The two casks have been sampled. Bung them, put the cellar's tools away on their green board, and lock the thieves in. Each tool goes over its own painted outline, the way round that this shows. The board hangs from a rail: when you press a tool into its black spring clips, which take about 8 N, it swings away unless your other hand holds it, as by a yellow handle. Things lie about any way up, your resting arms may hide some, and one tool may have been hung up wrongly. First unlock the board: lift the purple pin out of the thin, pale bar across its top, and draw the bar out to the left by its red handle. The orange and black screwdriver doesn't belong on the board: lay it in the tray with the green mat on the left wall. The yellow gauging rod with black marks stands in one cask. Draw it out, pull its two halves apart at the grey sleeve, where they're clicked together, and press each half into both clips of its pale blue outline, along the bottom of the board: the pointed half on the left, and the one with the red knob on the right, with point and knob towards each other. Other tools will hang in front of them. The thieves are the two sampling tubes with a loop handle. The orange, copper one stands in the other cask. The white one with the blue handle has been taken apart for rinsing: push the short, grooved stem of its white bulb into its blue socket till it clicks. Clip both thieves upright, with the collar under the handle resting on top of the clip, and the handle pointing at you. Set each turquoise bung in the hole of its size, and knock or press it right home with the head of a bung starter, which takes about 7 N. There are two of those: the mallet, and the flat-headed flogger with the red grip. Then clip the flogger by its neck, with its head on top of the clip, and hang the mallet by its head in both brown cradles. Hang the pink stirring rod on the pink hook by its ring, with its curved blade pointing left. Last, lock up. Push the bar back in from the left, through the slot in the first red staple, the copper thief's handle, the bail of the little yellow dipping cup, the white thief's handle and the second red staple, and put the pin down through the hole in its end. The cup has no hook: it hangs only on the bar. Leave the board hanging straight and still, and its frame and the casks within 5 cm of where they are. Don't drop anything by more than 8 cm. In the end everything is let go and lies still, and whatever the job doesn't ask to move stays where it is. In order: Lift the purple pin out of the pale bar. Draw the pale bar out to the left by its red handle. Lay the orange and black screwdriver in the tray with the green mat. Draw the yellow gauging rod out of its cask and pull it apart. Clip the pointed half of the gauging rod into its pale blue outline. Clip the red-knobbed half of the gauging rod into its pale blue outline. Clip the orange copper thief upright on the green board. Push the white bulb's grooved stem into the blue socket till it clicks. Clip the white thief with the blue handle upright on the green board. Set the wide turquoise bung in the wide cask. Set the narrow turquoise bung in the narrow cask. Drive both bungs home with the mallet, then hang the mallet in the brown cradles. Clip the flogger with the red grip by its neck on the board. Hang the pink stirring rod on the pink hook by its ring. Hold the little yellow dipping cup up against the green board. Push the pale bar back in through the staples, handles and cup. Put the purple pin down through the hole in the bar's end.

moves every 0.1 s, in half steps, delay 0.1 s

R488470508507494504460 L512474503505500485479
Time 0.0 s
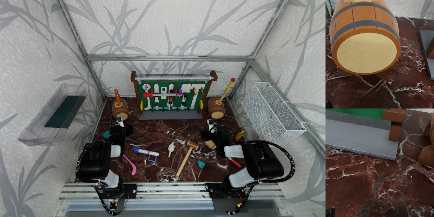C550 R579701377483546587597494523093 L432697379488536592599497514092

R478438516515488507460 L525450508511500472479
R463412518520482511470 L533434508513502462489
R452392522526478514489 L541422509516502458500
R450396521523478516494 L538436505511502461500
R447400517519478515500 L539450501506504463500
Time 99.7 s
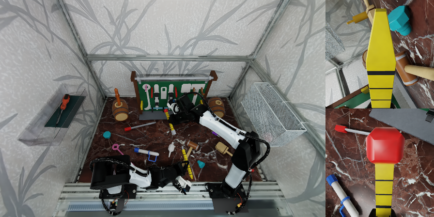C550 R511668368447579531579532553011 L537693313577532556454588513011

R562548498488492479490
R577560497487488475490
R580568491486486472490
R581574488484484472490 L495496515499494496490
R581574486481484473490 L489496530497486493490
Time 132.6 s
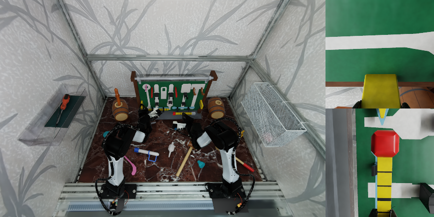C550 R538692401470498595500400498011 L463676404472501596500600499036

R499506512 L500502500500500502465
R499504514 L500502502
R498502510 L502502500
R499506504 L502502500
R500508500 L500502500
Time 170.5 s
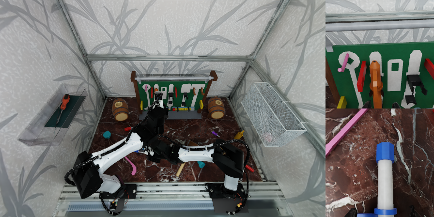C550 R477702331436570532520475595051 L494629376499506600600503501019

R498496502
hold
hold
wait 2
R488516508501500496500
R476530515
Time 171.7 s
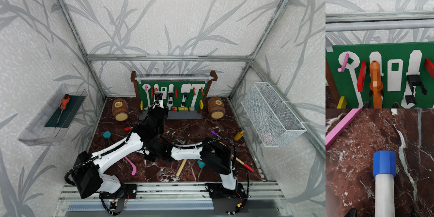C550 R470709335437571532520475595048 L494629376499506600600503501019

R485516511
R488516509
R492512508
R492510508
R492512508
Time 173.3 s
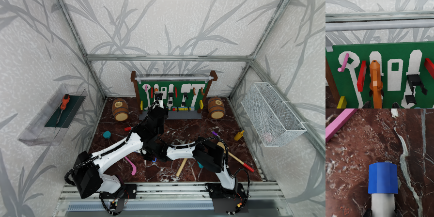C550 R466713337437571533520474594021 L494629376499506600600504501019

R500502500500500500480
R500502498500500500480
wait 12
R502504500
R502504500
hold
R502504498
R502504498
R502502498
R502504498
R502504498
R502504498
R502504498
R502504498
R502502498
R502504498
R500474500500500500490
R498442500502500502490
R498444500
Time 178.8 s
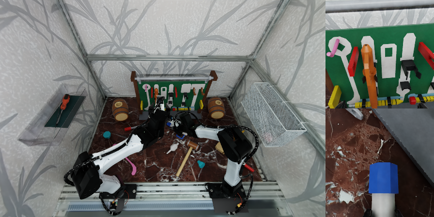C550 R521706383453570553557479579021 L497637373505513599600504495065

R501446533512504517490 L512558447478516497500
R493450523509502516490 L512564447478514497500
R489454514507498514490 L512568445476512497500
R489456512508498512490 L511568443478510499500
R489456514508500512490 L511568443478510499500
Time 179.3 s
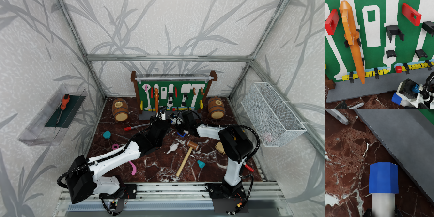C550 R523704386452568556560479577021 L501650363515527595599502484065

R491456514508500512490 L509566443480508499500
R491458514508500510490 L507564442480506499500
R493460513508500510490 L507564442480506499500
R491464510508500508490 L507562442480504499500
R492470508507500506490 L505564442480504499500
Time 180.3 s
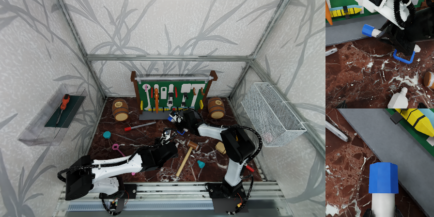C550 R521699388448562558561480576021 L509676339527550582596497471065

R500504498 L503584449477498511500
R500504498 L500584453477498513500
R500504498 L499576461479498512500
L498568475478498514500
R500504498 L496560489481496512500
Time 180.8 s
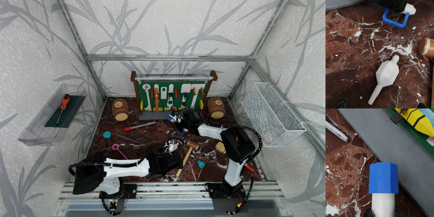C550 R521699388448562558561480576021 L512690330526562574595497469065

R500504498 L497552497483496512500
L496532499488498509500
R500504498 L498518508492498506500
L498510516497496503500
L497510522499496504500
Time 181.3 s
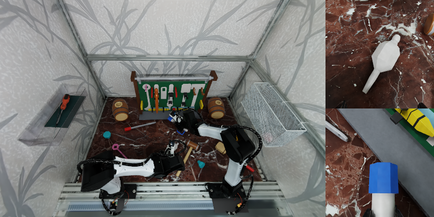C550 R521699388448562558561480576021 L513699327523570568595499469065

L501508523
L503506523
L503508523
L501508521
L500504516
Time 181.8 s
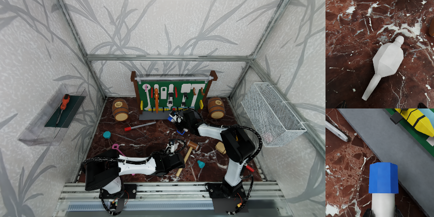C550 R521699388448562558561480576021 L514702330523570567595498470065

L497502512
L495500511
L493500511501498506500
L493500511501498506500
L494500509
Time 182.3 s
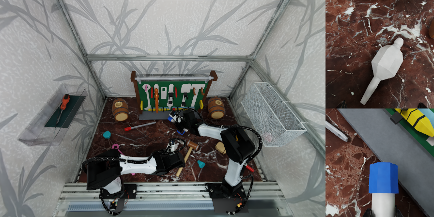C550 R521699388448562558561480576021 L514702331522570567596498470065

L497496505
L499494504
L498496502
hold
L496502501
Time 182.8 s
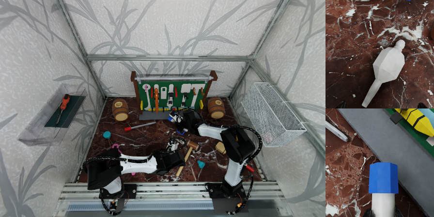C550 R521699388448562558561480576021 L514702332522571567595499470065

hold
hold
hold
L502504509502514500500
L505508515502528500500
L510514521502542498500
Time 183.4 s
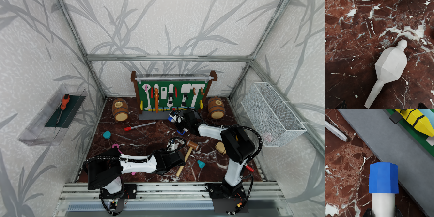C550 R521699388448562558561480576021 L513703334521571567595502468065

L519514517501552496500
L534502514502558490500
L542492514505560487500
L544488512505562487500
L545488510505564487500
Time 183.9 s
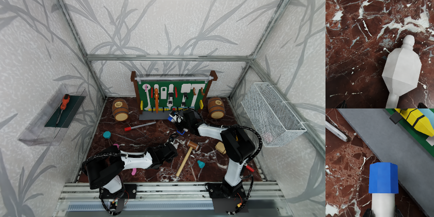C550 R521699388448562558561480576021 L511709339535574558583505444065

L547496511505554487500
L548506507505546487500
L542510497502534490500
L539508499502524490495
L538498503503516486495
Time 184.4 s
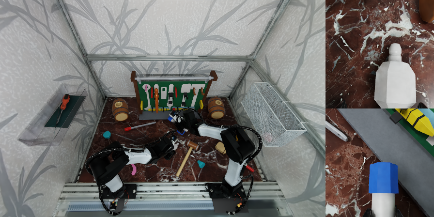C550 R522699388448563558561480576021 L515712341546574549569504428063

L537498508505510487500
L536492512505508485500
L534484512505506485500
L536480512505506485500
L536482514505506485500
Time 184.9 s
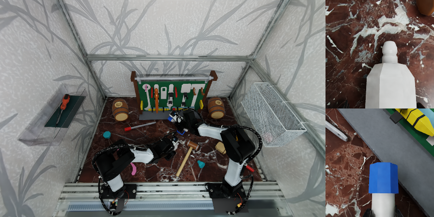C550 R522699388448563558561480576021 L516715342547574547568504426061

L536488514505506485500
L532488511503506486500
L527486506503506486493
L524486503503506488493
L520486501503504488500
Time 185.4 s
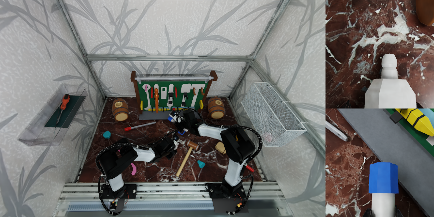C550 R522699388448563558561480576021 L519716344549573548567504426056

L520486501503504488500
L520486501503504488500
L518486500502504490500
L513490499502504492460
L509494498501502496460
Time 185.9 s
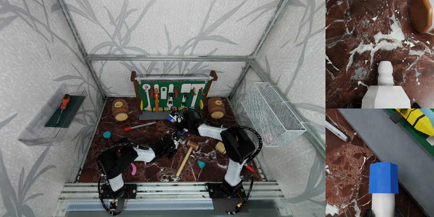C550 R522699388448563558561480576021 L520715344552571548567502425046

L504498499500500498463
L502498498500500498463
L502498498500500498463
hold
hold
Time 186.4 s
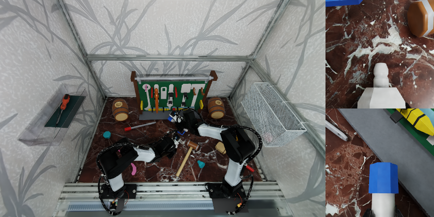C550 R522699388448563558561480576021 L521714344553570548566501425038

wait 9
L500472502
L500444502502500498490
L498422500501508496490
L500406500501516494490
L484426496497530493490
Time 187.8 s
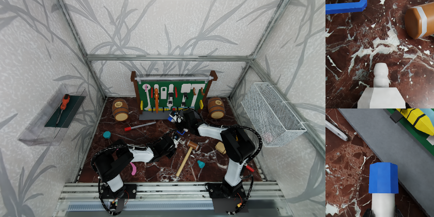C550 R522699388448563558561480576021 L521706344556568547565500424038

L464456488495542497490
R508490481505486497490 L448474476492552498490
R517480463509474496490 L443480460492558498490
R523478442510460492490 L463480455493560496490
R525464436514450493490 L487478458493562494490
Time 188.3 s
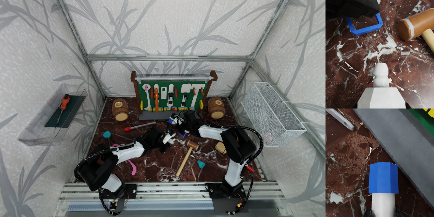C550 R525702382447566554554478581021 L511699345567567532547495412038

R524456432517444496490 L503486462493548496490
R524462423516440493490 L508484473495534497490
R523470417514438493490 L508490481497522497490
R521474415514436493490 L503496486496514499490
R520478412512436492490 L502496492498510500490
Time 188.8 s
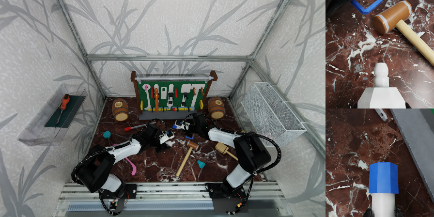C550 R531696370436565541525467591021 L511697341573566518531492405038

R520484412510438494490 L501496496498508500490
R510488430507452497490 L502496498
R509492434505454497490 L502496500
R506494438503458497490
R509492441502460498490
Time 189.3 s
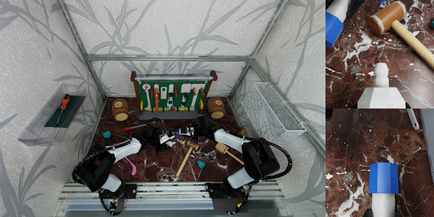C550 R535695361431567528499461592021 L511697340574566515527491404038

R507486450502468500490
R504486456502472502490
R501486459499474504490
R501486461499476504490
R502486464497478503490
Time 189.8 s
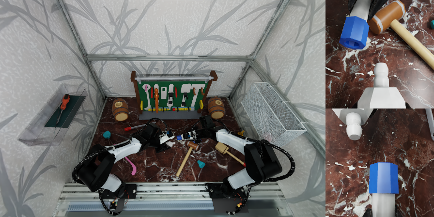C550 R537696354430569518481458589021 L511697340574566515527491404038

R502482466499478504490
R502482466499480504490
R500478471499484506490
R499478479498488508490
R498478483496492507490
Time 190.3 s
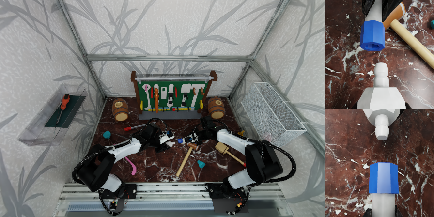C550 R538697350430570513473457586021 L511697340574566515527491404038

R495480487494494507490
R495480487494494507490
R494478488496496509490
R495478495498496508490
R494480499499498506490
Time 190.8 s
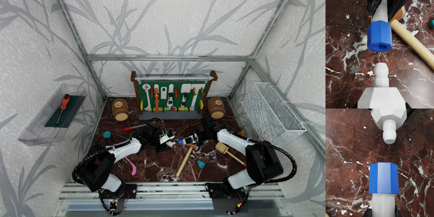C550 R538695348428569510472458586021 L511697340574566515527491404037

R496488501
hold
hold
hold
hold
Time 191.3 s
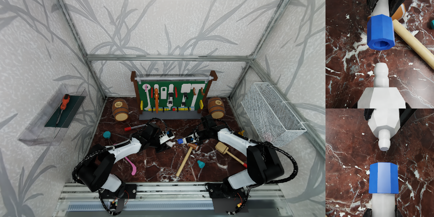C550 R537694348427568509472458586021 L511697340574566515527491404037

hold
L506500501500498502490
L512498503
L516500504499496504490
L518502502499496506490
L521502499499496506490
L517504498499498506490
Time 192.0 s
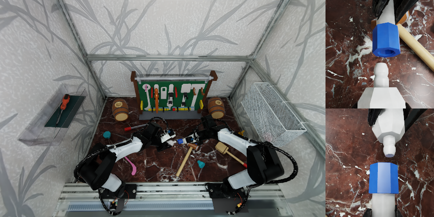C550 R537694348427568509472458586021 L513696342573566516529491405037

L507504495499498506490
L501506494
L500506492
L500506492
L502506490
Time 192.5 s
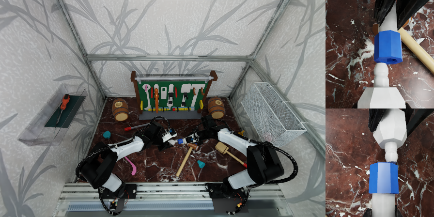C550 R537694348427568509472458586021 L515696342572567517530492405037

L502506492
L499504494
hold
hold
hold
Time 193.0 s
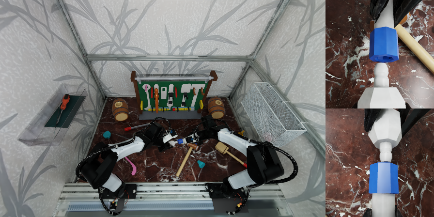C550 R537694348427568509472458586021 L515697341571568516530491405037

hold
hold
L502498498
L503498497
L502498498
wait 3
L504496501
L506496501
L508496502
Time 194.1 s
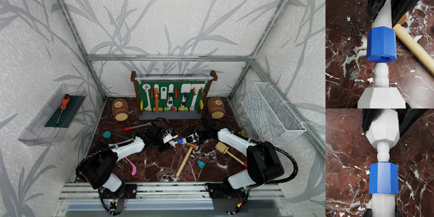C550 R537694349427568509472458586021 L515697341571568516530491405037

L509496504
L509498504
L509500504
L509504504
L511504505
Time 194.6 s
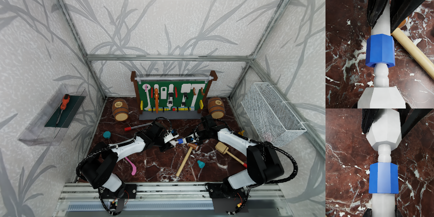C550 R537694349427568509472458586021 L517696341571568517530492405037

L515500505
R498500498 L519498508
R498500498500498502490 L521496509
R497500497 L523492509503500497490
R497498495 L521492507
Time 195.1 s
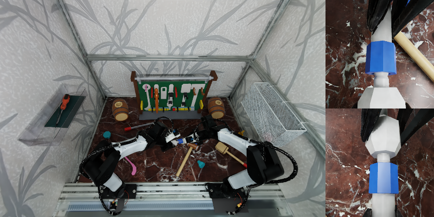C550 R537694349427568509472458586021 L519696342570569517531491405037

R495498495 L521488509504502493490
R494496492499496504490 L524484510506502491490
R490496490499496506490 L528480511507504489490
R490494490499494506490 L528478511507504489490
R490494490499494506490 L528478511509504490490
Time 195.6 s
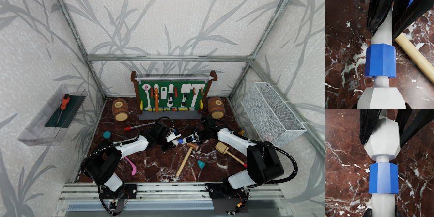C550 R538694349428568510472458586021 L520697343570570517532491406037

R490494490499494506490 L526478510509504490490
R490494490499494506490 L525480508509504490490
R488494489498494508490 L525478508507506489490
R490494490499494506490 L525478508507506489490
R490494490499494506490 L523480507509506490490
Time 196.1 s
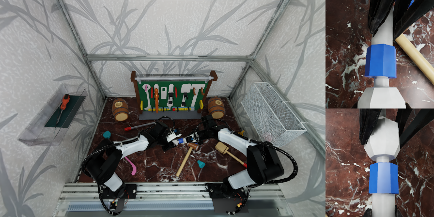C550 R538694349428568510472458586021 L520697343570570517532491406037

R490494490499494506490 L519480506507504489490
R492496492499496504490 L513484505506504491490
R494498492 L511484505504504493490
R494498492 L511486505504502493490
R497500497 L505492503503502497490
R502502500500500500490 L500498500500500500490
R500502500500500500520
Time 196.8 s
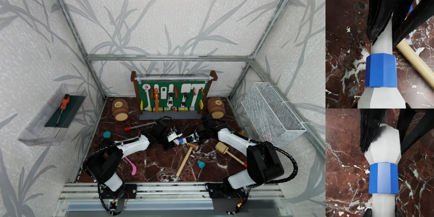C550 R538694349427568509472457586021 L522696343571569517531492405037

R500502500500500500520
R500502500500500500517
R509508504499504496500 L492508498
R513510507499506494500 L484516496494496507490
R515512507500506492500 L484516496494496507490
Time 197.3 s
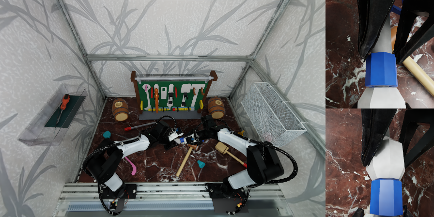C550 R536692348424565507471457585039 L524694344573566518529493405037

R527500506500506492500 L484516496494496507490
R538488503500506492500 L487516495494498507490
R549472501502506492500 L489514495495498505490
R554450504505504495500 L491512496497498505490
R552442504507502495500 L494514509496494499490
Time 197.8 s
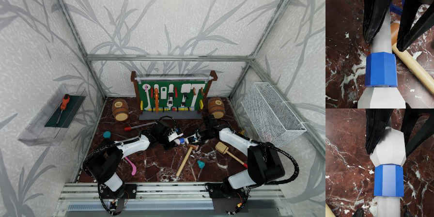C550 R540692348426566508472459587039 L523695343572567517530492405037

R548444498 L498518520497492493490
R531458489495506511511 L510506547500490484490
R518464484488516524511 L523490571502490472490
R509474486489514522506 L526478559504494472490
R503474488488518526500 L528448566508496463490
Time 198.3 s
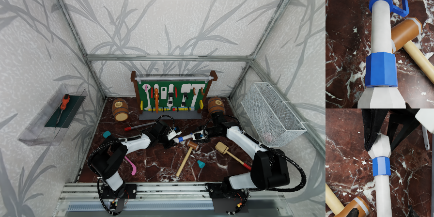C550 R547683349423563513478456587049 L522700348573566518535487407037

R500470498489520530500 L531422573510498455490
R502472498489520528500 L531420573512498458490
R502466502491522533500 L529412572512500456490
R501462506490524535500 L531406562511502453490
R501468504491522531500 L527414553510504457490
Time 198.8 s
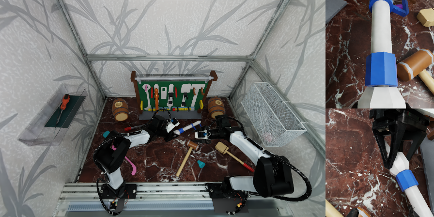C550 R547679348415549519497459591049 L525692361584550523537480409037

R503462507491524533500 L527404551513506454490
R502458511492526537500 L528394547513510450490
R504464509493522531500 L526404539514510456490
R504458511492524533500 L525394532516512455490
R505452515494526536500 L527384527519514451490
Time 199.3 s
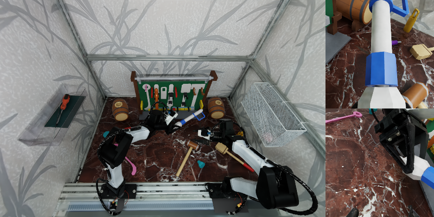C550 R547675348410535528516466593049 L528681369593530523531473409037

R506462512496522528500 L522402519518512459490
R505456513495524530500 L518398510520514457490
R507452516495526532500 L514394501523518454490
R509450512493532539500 L518384494526522450490
R511442515495536542500 L519378490528526449490
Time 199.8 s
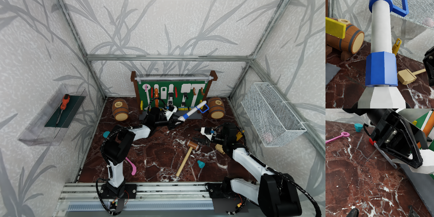C550 R547671347409520537533478592049 L533668370599506516517470406037

R512436519494540544500 L521388490524524456490
R513428523496542546500 L523400491520522466490
R514426522495544548500 L516428491516516477490
R518426520495546550500 L508452494512508484490
R522424519495546550500 L503472495510504490490
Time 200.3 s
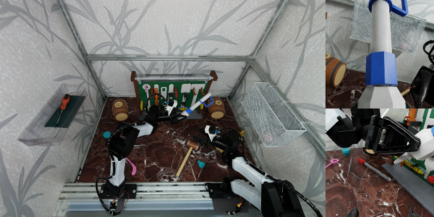C550 R547665347414505550550493586049 L536655370599488504501475403037

R526426520494548552500 L502482498508500494490
R530428521494550552500 L504486501508500494490
R532434522492550554500 L503486503508498494490
R537434525492552554500 L503486503507498495490
R541436526491554555500 L502488500505498497490
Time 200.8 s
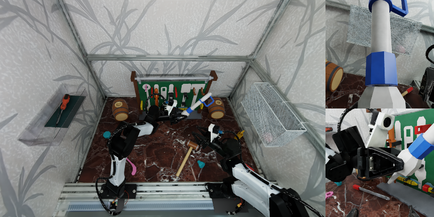C550 R545656346425488565564514576049 L536654369599486502499476403037

R543440528491556555500 L502490500
R547442529491556555500 L502492500
R550444534491556555500 L500494502
R551440536493558558500 L499496504
R548438542495556560500 L499496504
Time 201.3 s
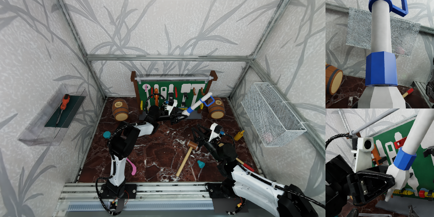C550 R545651349447480582573539556049 L536653369599485502499478403037

R546428541498556561500 L500496502
R550422534505548552500
R550424526509538543500
R548430523513528534500
R536442523510520527500
